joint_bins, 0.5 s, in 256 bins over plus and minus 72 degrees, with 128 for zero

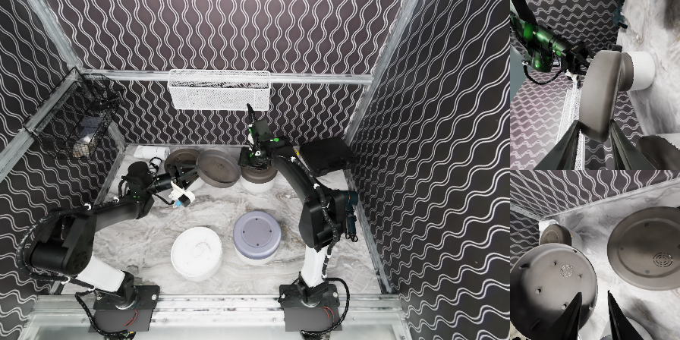R joints 24 104 99 -51 -13 28, 415 -81 216, 41 43 -81, 10 -90 -43, 34. L joints -12 89 40 46 52 97, 363 93 228, 45 -89 -4, 5 7 -100, 39. Camera -153 -94 885, 62 -3 -78, -1 -100 3

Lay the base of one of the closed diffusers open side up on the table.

132 127 113 143 131 131 93 128 128 128 128 128 128 68
